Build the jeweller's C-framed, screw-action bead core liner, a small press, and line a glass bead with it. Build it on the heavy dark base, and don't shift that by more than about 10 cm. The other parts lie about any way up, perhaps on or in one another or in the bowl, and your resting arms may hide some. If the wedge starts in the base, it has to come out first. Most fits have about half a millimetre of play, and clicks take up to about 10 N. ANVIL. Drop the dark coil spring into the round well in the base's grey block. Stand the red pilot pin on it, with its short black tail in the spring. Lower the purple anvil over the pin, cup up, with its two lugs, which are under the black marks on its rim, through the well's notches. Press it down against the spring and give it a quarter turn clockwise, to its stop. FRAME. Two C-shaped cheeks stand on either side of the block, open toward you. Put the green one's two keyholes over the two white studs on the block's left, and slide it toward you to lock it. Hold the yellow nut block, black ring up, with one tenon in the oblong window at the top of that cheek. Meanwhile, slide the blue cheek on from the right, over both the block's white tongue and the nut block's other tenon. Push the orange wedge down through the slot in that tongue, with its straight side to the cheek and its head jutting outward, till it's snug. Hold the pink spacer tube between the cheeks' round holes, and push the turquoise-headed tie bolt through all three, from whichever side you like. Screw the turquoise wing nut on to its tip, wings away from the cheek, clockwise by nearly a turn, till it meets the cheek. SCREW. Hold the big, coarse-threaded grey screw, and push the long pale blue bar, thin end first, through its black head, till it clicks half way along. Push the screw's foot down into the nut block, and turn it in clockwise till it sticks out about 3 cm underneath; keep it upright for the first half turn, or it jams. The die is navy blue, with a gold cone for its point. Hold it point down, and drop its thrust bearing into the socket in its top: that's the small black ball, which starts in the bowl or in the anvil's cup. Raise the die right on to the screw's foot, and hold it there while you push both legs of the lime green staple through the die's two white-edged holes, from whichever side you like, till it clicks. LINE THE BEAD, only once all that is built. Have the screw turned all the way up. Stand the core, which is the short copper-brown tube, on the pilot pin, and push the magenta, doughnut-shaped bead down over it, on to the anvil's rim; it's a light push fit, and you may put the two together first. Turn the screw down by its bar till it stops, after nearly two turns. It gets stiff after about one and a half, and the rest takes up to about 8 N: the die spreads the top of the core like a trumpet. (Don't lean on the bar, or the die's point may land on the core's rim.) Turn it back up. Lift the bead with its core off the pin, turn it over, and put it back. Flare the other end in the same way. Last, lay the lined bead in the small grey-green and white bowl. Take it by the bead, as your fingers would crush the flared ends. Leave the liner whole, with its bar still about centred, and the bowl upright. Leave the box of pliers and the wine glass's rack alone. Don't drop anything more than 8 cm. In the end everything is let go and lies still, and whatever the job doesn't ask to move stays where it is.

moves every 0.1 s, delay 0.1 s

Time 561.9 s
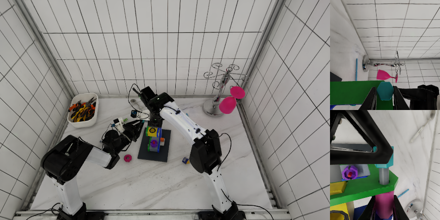C550 R483683385491593536513465593025 L466684388558498582497400499023

R501489495499500501514
R506478489
R521472486497497497500
R534473483495494494500
R537481484494494493500
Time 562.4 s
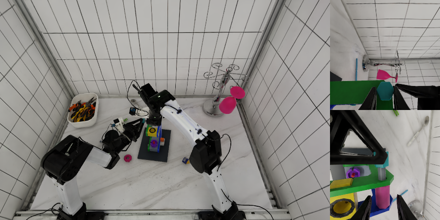C550 R482679384487593535513466593039 L466684388558498581497400499023

R546482487495492493522
R553482491495490493522
R557485490494489493511
R558497489492488491500
R555508487491486491500
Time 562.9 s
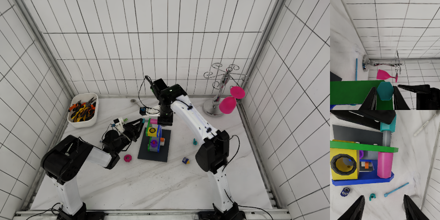C550 R496675383489596527504473596060 L466684388558498581497400499023

R551512485491485491500
R548515487492486493500
R545516489494486494500
R541517490495487495500
R538520492496488495500
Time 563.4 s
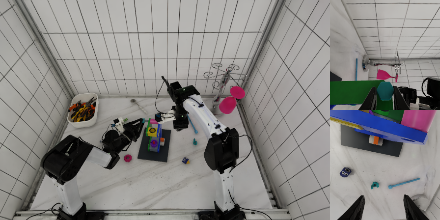C550 R512684381494599514490485598060 L466684388558498581497400499023

R536523493497488496500
R535523494497489496500
R534524495497489496500
R533523496498489496500
R531523495497490496500
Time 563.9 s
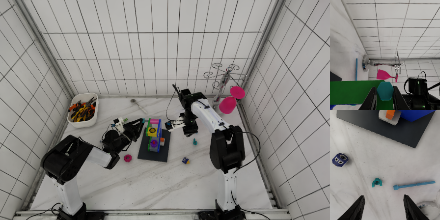C550 R524697380496600507479493598060 L466684388558498581497400499023

R525515494498492497500
R522512495498493497500
R521513494498493497500
R521513492497494496500
R521513491496495496500
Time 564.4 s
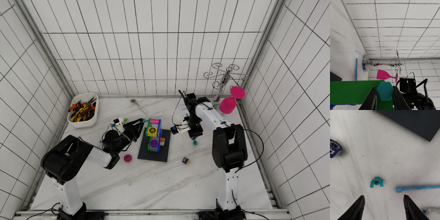C550 R530705380497600506472494596060 L466684388558498581497400499023

R519511491496495496500
R518510491496496496500
R518511490495496496500
R518511490495496496500
R518513489494497496500
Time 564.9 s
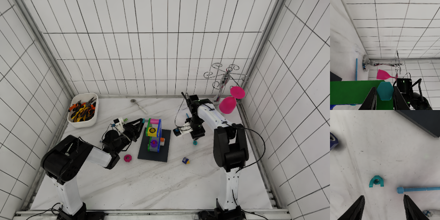C550 R533707381497600506469493595060 L466684388558498581497400499023

R518513488494497496500
R516512488494498496500
R514510488494498496500
R512508488494498496500
R512507488494498496500
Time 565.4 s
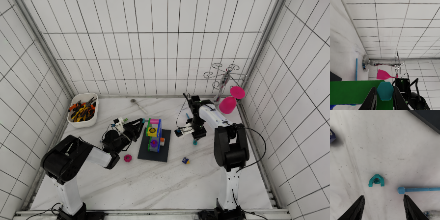C550 R534709381497600506468494594060 L466684388558498581497400499023

R512507487494498496500
R512507487494498496500
R511506488494499496500
R509504490496499496500
R506502494497500497500
